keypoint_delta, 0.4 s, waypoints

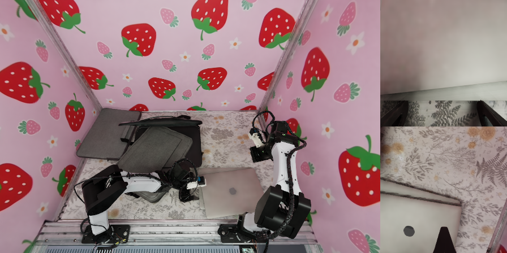R 291 708 389, -17 93 32, 96 8 26, 0. L 15 865 281, 68 74 0, 1 -1 -100, 87. Camera 879, -2 78 63, 100 2 0

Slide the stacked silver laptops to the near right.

R500500500500500500500500499 L511497497501496494504497503
